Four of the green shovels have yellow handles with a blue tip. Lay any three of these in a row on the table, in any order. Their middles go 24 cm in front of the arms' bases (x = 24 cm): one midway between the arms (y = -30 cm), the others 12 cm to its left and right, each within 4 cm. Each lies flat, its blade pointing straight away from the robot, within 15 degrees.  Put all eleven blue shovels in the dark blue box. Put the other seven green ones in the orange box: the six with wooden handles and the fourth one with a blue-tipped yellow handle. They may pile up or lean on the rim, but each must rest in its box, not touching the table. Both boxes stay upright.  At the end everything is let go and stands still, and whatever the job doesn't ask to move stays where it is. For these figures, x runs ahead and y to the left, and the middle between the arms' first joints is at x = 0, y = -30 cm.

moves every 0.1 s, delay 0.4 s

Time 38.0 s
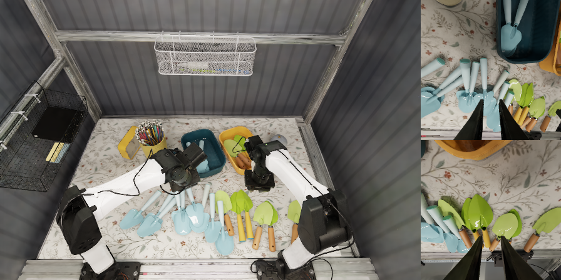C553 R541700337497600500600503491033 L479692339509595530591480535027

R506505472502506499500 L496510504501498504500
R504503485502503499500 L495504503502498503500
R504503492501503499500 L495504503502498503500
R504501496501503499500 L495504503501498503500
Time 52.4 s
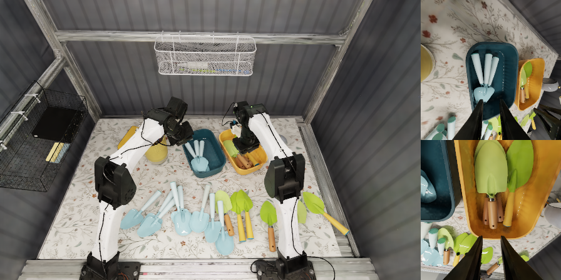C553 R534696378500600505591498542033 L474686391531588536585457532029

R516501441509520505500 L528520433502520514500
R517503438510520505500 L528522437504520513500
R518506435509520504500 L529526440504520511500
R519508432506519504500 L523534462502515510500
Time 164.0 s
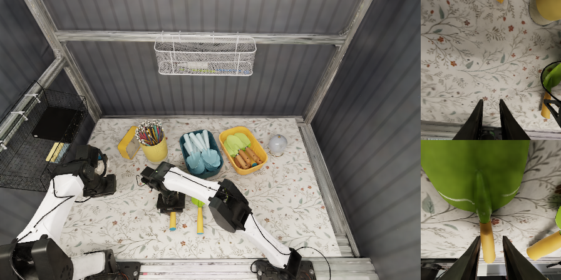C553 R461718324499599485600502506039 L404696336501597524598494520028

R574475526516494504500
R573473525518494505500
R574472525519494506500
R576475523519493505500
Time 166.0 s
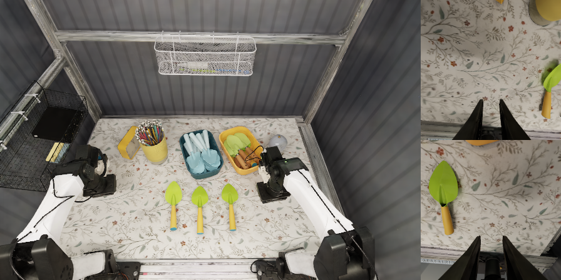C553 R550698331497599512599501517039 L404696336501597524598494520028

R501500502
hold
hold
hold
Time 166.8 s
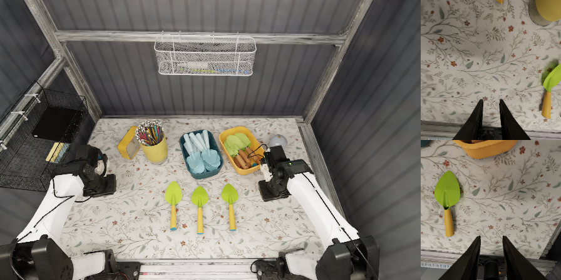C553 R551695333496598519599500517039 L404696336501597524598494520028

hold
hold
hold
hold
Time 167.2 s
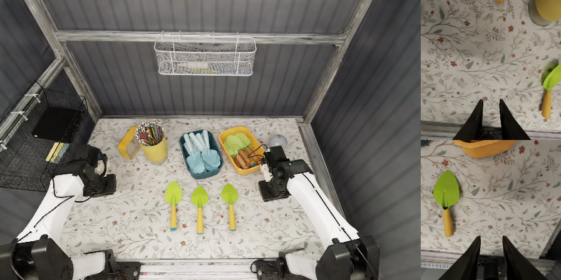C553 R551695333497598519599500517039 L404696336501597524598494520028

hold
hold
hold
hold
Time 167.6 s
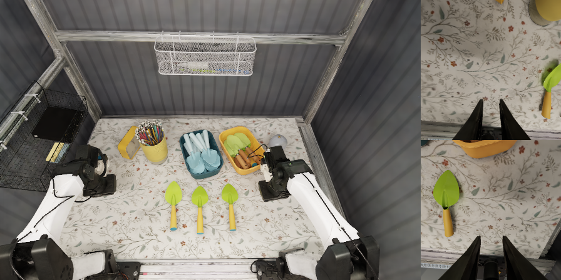C553 R551695333497598519599500517039 L404696336501597524598494520028

hold
hold
hold
hold
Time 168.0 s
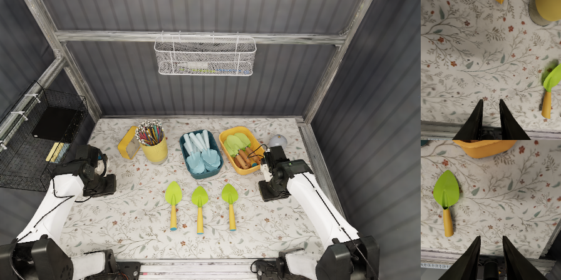C553 R551695333497598519599500517039 L404696336501597524598494520028

done
